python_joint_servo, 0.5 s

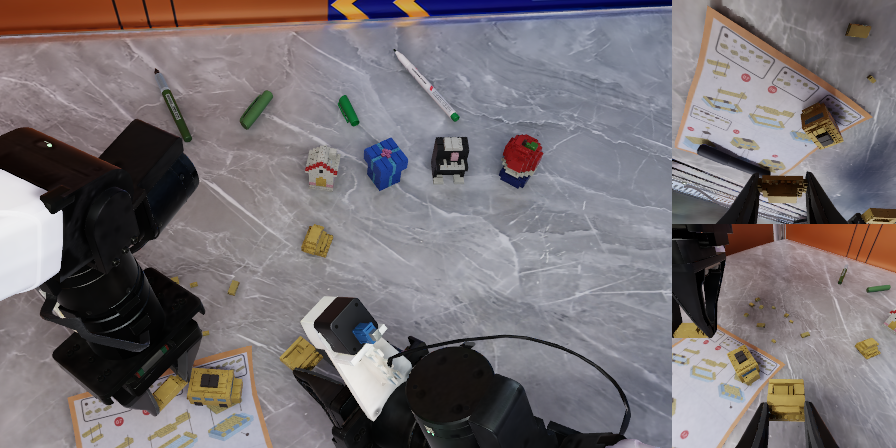R joints 56 91 27 38 5 3, 239 18 86, 58 70 -42, 77 -64 0, 26. L joints -28 94 68 -67 13 -78, 221 148 88, -16 -16 -97, 77 -63 -2, 34. Camera -13 17 703, 54 -2 -84, -1 -100 2
right.servo_j([0.975, 1.583, 0.465, 0.671, 0.082, 0.045])
right.gripper.move(0.026)
left.servo_j([-0.484, 1.642, 1.184, -1.177, 0.233, -1.353])
left.gripper.move(0.034)

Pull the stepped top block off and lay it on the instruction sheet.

right.gripper.move(0.000)
left.servo_j([-0.374, 1.587, 0.950, -1.018, 0.225, -1.223])
left.gripper.move(0.020)
